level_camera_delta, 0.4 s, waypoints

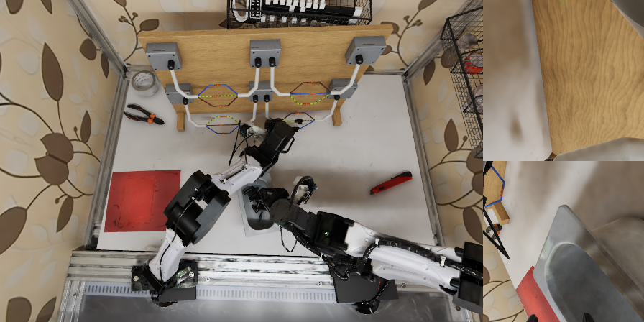R 63 750 147, -47 66 59, 42 75 -51, 27. L 118 802 407, 25 50 83, -1 -86 52, 10. Camera 886, -1 95 32, 100 1 0

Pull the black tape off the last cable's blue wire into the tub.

R592498554505514516501 L500500500500500500490
